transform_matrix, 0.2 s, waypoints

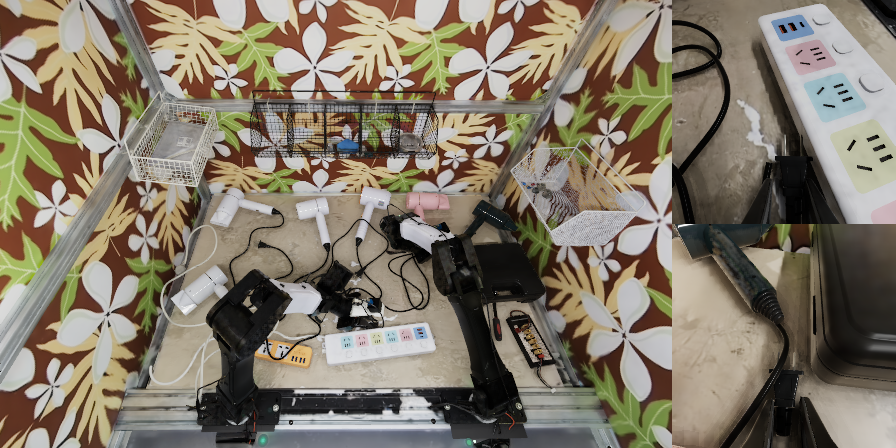R 465 -289 13, 14 -84 -52, -98 -18 2, 20. L 213 -33 17, -17 -75 -64, -97 22 0, 24. Camera -108 68 887, 62 -1 -78, -1 -100 0
right matrix: 0.112 -0.984 0.142 0.465 -0.512 -0.179 -0.840 -0.289 0.852 0.022 -0.524 0.013; gripper: 0.020
left matrix: -0.141 -0.975 -0.174 0.213 -0.623 0.224 -0.750 -0.033 0.770 0.002 -0.639 0.017; gripper: 0.024

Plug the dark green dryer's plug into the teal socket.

right matrix: 0.124 -0.981 0.147 0.464 -0.517 -0.190 -0.835 -0.288 0.847 0.027 -0.531 0.012
left matrix: -0.144 -0.974 -0.177 0.211 -0.648 0.228 -0.727 -0.028 0.748 0.010 -0.664 0.017; gripper: 0.023
